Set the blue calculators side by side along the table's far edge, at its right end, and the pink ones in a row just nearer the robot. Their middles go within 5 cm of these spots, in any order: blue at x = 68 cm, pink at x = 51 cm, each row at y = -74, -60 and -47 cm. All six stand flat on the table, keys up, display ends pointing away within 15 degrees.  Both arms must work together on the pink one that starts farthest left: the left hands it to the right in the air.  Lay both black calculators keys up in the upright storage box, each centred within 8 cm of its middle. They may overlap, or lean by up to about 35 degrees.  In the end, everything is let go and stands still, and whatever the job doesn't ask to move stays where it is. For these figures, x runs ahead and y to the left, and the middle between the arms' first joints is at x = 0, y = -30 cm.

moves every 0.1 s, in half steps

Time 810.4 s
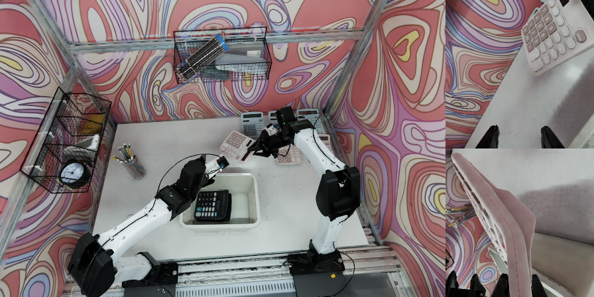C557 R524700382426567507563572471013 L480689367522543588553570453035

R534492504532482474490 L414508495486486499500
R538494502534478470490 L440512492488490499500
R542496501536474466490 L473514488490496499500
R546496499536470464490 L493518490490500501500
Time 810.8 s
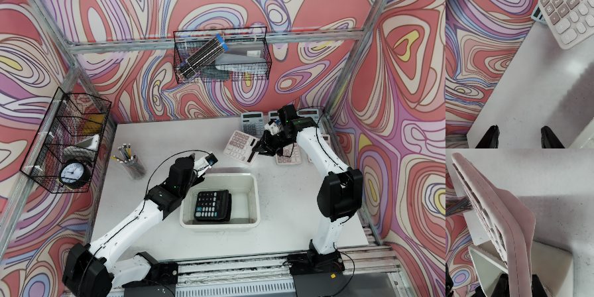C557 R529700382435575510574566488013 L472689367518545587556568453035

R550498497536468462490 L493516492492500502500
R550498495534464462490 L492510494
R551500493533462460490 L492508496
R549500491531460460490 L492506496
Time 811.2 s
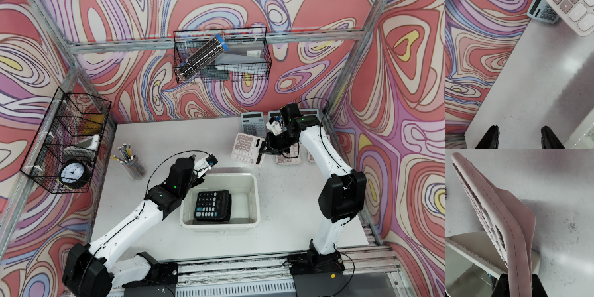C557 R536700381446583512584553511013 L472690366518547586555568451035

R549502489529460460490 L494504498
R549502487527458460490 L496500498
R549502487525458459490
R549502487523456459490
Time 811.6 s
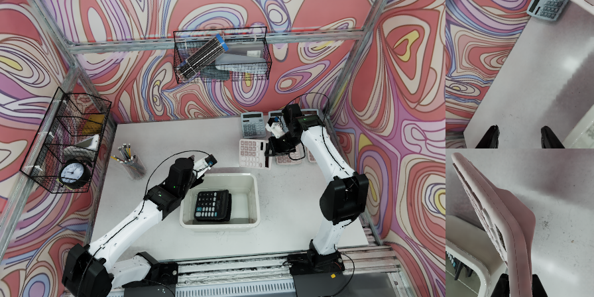C557 R542701378458590513587536533013 L471690366518548586555567451035

R549502487520454461490
R547502487516454461490
R545502485514452461490
R545502485512452461490
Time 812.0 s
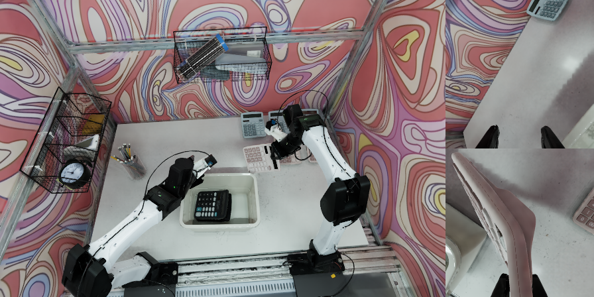C557 R548702376471595512582518554013 L471690366518548586556567451035

R543504483510452461490
R533502486508464470490
R531500486506466472490
R527502486504468474490
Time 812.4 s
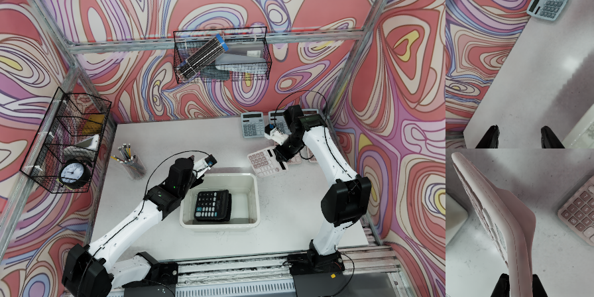C557 R553702375481597512572506569013 L471690366518548586556567451035

R527504484502468474490
R519506487499476480490
R517506485497476480490
R517506483497476480490
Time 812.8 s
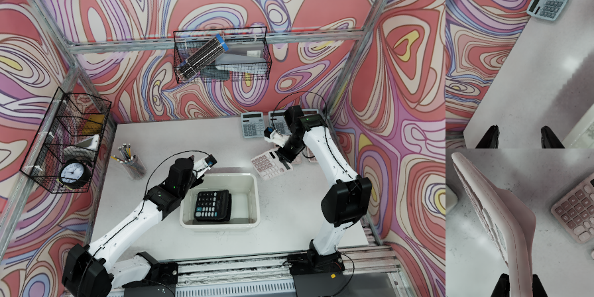C557 R556702374487598512564499577013 L471690366518548586556567451035

R519508483497472478490
R515508483497474480490
R511508485495480484490
R507506484495488488490
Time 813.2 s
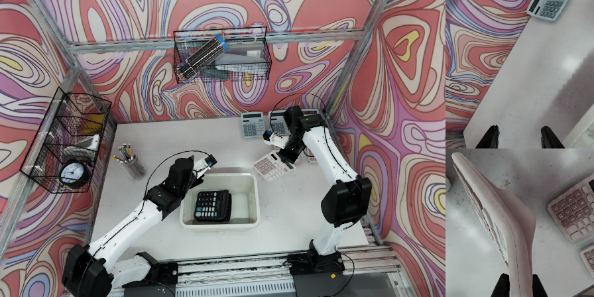C557 R557702374491599512556495583013 L471690366518548586556567451035

R505506486495492490490
R503506486495496492490
R503506488495496492490
R501506490494498494490
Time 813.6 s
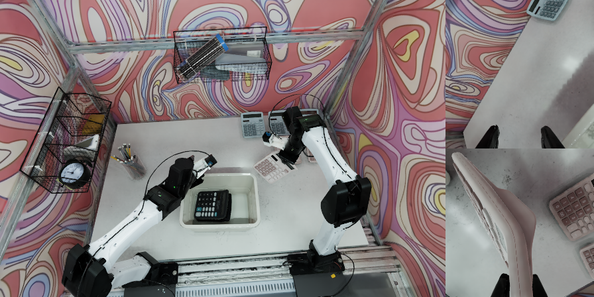C557 R558703372494599511554494584013 L471690366518548586556567451035

R502506492
R502504496
R502504500
hold
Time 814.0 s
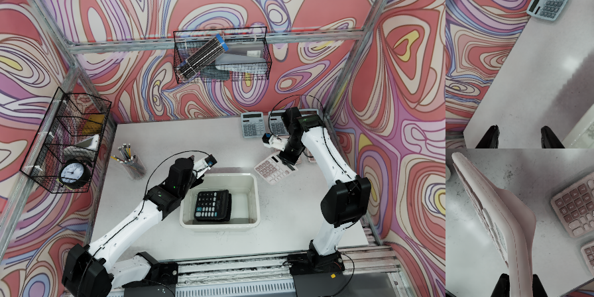C557 R558703372495599510553494584013 L471690366518548586556567451035

hold
R498504502
R498502502
R498502502
R498502502
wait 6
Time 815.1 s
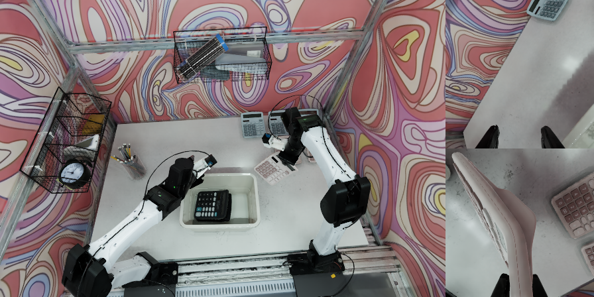C557 R558703372496599509553495585013 L471690366518548586556567451035

hold
R508502496500486492490
R517506491499472484490
R525510485495460476490
R531514482494452472490
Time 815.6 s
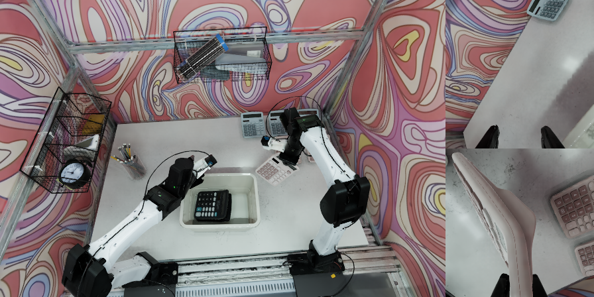C557 R559703371500600509543491590013 L471690366518548586556567451035

R533518478490450469490
R536522476486448467490
R536524474484446467490
R536526474482446467490
